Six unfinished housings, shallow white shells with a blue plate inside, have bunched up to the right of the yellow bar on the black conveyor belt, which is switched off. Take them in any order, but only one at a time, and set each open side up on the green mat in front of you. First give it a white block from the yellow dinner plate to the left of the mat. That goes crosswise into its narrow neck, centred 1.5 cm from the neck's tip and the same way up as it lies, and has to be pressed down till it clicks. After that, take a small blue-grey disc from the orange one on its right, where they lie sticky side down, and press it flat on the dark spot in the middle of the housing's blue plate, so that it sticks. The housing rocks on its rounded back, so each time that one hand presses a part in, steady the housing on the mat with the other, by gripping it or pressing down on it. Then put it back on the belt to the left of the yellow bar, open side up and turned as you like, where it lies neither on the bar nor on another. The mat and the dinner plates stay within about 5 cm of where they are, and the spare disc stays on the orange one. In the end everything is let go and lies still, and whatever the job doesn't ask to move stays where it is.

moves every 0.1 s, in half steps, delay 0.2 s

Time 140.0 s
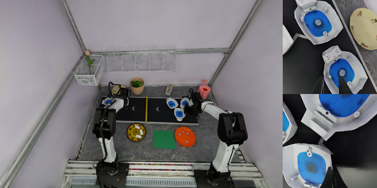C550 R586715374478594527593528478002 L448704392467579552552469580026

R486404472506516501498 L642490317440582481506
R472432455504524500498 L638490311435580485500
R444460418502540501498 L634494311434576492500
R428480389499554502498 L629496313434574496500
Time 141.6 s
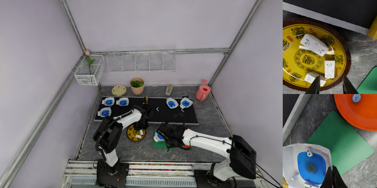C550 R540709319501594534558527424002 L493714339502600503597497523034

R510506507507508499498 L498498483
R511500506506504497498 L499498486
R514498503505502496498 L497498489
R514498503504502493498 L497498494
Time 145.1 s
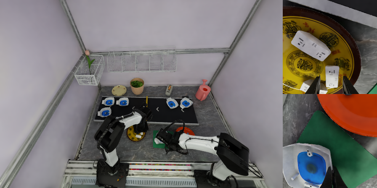C550 R542721319504593538555530422005 L493721336502600502598498522034

R495488502503500504500 L503510504499502502484
R491466504507500513500 L503506504500502500473
R487442507510500519500 L501502503500500500481
R481418510515498526500 L501496503500500500483
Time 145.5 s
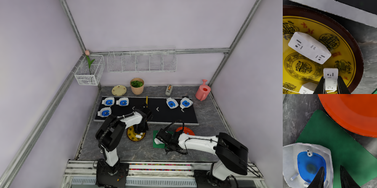C550 R542722319503592538556530422025 L493722336501600501598499522017

R475406514519494528500 L501492503500500500483
R482432513512476516495 L501458503500500500483
R489460512507458504495 L501424503
R496482516506430489500 L501414503
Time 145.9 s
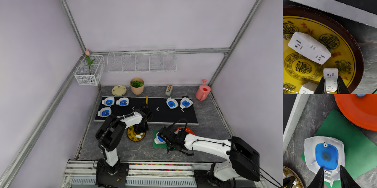C550 R539710320491589545554542427024 L493722337501600500598499522017

R501488523507408483500 L496416495
R501486528512390482500 L491440488
R495480531518376483500 L490462485
R491478529524368486500 L491476488
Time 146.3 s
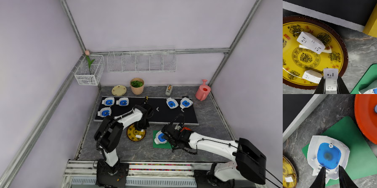C550 R542710323486590542576537447021 L495713339502600501598498522017

R487476529529364488500 L493478492
R484476530532368495500 L497478496
R484478530534374500500 L498480499
R483490527531398505500 L502486501
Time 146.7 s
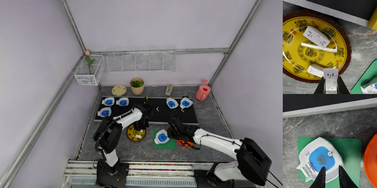C550 R545711328472590534596529500021 L493711337500600499598500522017

R483506523526420507500 L502494501
R481520510516446509500
R482522504510466507500
R480506503506480510500
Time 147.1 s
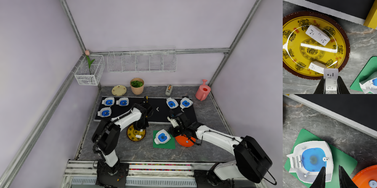C550 R547712333460587528586525544021 L493709337501600500598499522017

R481492506506488510500
R482486508505494512500
R485486508505496512500
R485486506503498511500
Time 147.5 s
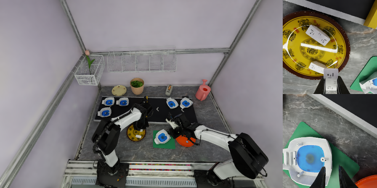C550 R546716332458587525581524553021 L493709337501600500598499522017

R488488505501498510500
R490488506502498508500
R493490505502500505500
R494492503
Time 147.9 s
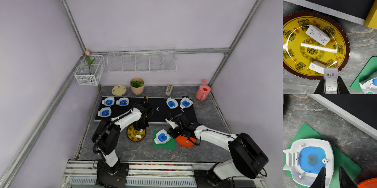C550 R545715333455586525580526554021 L493709337501600500598499522017

R496494503
R497494501
R499496502
R499496502
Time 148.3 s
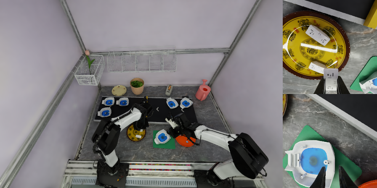C550 R545715333454585526579527555021 L493709337501600501598499522017

R499496502
R499496502
R499496502
R499496502
R499496502
R501496503
R501496503
R499500506504502502500
R494506511505502503500
R494518506
R497534496500502500500
R500542491
R502544488496502495500
R499542488496500495500
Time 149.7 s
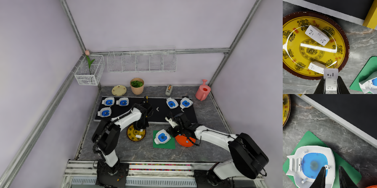C550 R544714335452582529579527555021 L493709337501600501598498522017

R499542488496500495500
R502542488494500494500
R503540486494500494500
R506534485494500494500
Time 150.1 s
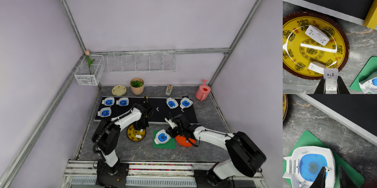C550 R543717335452582530579527554021 L493709337501600501598498522017

R505530487494500494500
R506530485495500493500
R506530485495498493500
R506530485495498493500
